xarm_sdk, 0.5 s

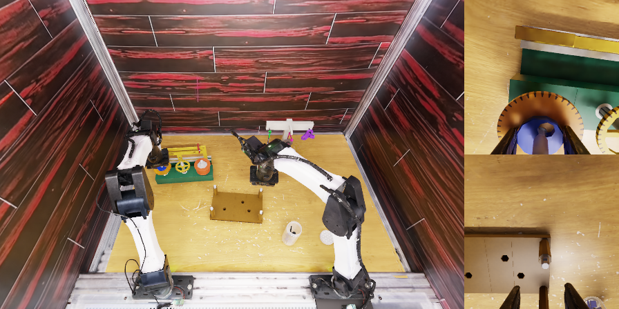R 336 -50 141, 17 0 -99, -7 -100 -1, 40. L 450 380 108, 22 2 -98, 21 -98 3, 39. Camera -124 62 885, 63 0 -77, 0 -100 -1
right.set_servo_cartesian([335.8, -49.7, 141.1, -179.3, -9.8, -4.0])
right.set_gripper_position(363)
left.set_servo_cartesian([450.0, 380.2, 107.6, 178.5, -12.6, 12.5])
left.set_gripper_position(351)

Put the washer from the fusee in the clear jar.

right.set_gripper_position(364)
left.set_servo_cartesian([442.4, 382.3, 107.6, 179.0, -12.1, 12.3])
left.set_gripper_position(0)
